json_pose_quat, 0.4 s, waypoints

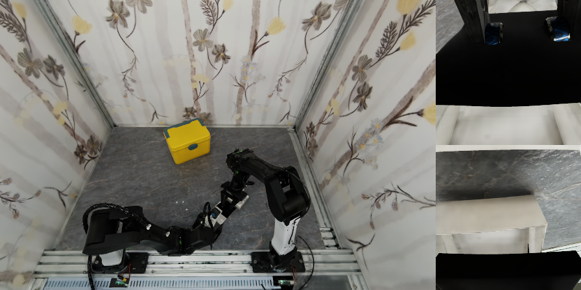R 198 -109 82, -49 36 -79, -63 -78 3, 35. L 158 -60 23, 67 -52 -53, -65 -76 -8, 68. Camera -130 -58 888, 64 -1 -77, -1 -100 1
{"right": {"position": [0.198, -0.109, 0.082], "rotation": [0.095, -0.892, 0.319, 0.306], "gripper": 0.035}, "left": {"position": [0.158, -0.060, 0.023], "rotation": [0.134, 0.815, -0.320, 0.464], "gripper": 0.068}}

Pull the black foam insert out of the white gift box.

{"right": {"position": [0.199, -0.107, 0.083], "rotation": [0.102, -0.893, 0.314, 0.306], "gripper": 0.024}, "left": {"position": [0.159, -0.063, 0.028], "rotation": [0.142, 0.813, -0.315, 0.469], "gripper": 0.064}}
